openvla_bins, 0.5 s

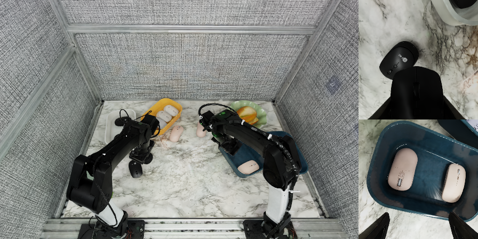R 235 126 881, 42 43 80, 65 48 -59, 79. L -172 167 862, -17 52 84, 39 -75 54, 59. Camera 881, 1 -63 -77

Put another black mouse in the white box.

79 112 149 143 99 109 220 98 94 152 137 109 103 111
